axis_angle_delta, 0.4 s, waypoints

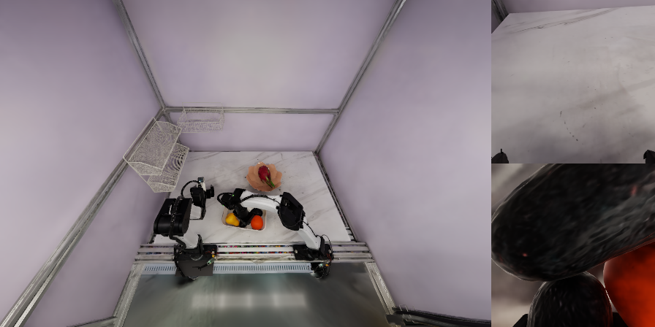R 160 53 35, -8 -17 -98, -67 -72 18, 52. L 366 327 60, 90 13 -42, 10 -99 -8, 93. Camera -130 68 890, 64 -2 -77, -1 -100 2

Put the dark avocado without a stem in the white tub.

right position: 0.0 0.1 0.7; rotation: 0.19 0.98 0.04 0.5; gripper: 6.3
left position: 0.0 0.0 0.0; rotation: -0.07 -0.76 0.65 0.1
